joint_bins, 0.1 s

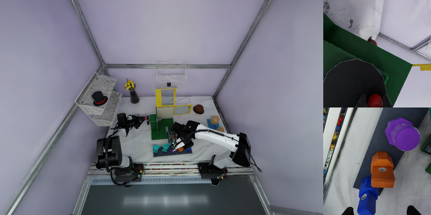R joints 58 87 72 -76 0 -59, 133 -87 137, -1 -2 -100, 89 46 -2, 51. L joints 10 83 34 16 59 -84, 348 216 153, 57 -78 -27, 47 4 88, 16. Camera -126 80 892, 62 -2 -78, -2 -100 1

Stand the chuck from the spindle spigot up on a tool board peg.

128 128 128 128 128 128 141 128 128 128 128 128 128 1
